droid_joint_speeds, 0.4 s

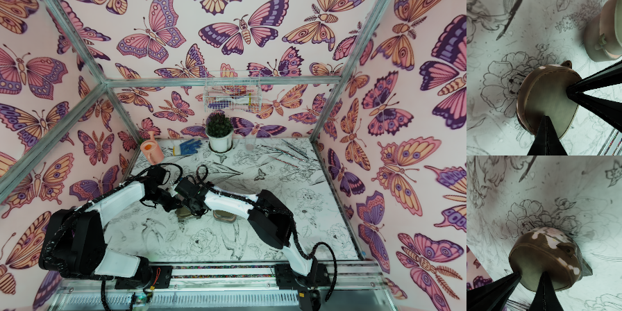R joints 61 124 96 -36 1 90, 259 145 60, 22 38 -90, -45 -78 -44, 0. L joints -6 90 53 -48 26 37, 263 199 61, 4 -46 -89, -71 -64 30, 0. Camera -49 -48 798, 64 0 -77, -1 -100 -1

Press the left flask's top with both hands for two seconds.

[0.00, 0.01, 0.01, 0.01, 0.00, 0.00, 1.00, 0.00, 0.03, -0.03, -0.01, -0.03, 0.00, 1.00]
